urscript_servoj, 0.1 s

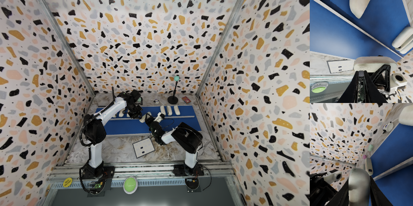R joints 48 106 37 59 27 73, 366 -24 137, 94 32 -12, 2 -39 -92, 36. L joints -31 116 109 -74 18 -66, 334 40 161, -2 -36 -93, 55 -79 29, 11. Camera -139 -40 873, 66 -4 -75, -3 -100 3
servoj([0.8299, 1.8515, 0.6536, 1.0365, 0.4716, 1.2679]) # right
rq_move(157) # right
servoj([-0.5458, 2.0283, 1.9096, -1.2852, 0.3135, -1.1545]) # left
rq_move(224) # left

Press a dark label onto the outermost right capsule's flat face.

rq_move(202) # right
servoj([-0.5558, 2.0375, 1.8811, -1.2506, 0.3096, -1.1646]) # left
rq_move(239) # left
